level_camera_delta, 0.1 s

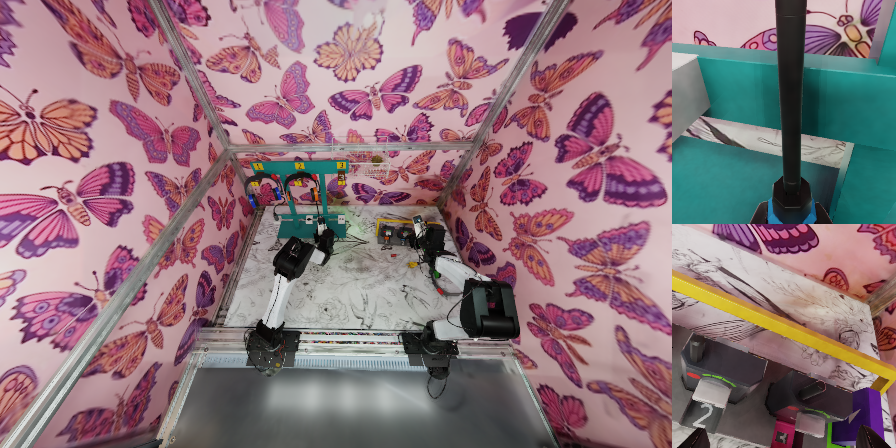R 377 729 530, 13 51 85, 92 -39 9, 74. L -105 819 650, -26 18 95, 97 0 26, 19. Camera 872, -2 78 63, 100 2 0

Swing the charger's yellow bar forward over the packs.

R512500497479485479499 L500500500500500500487
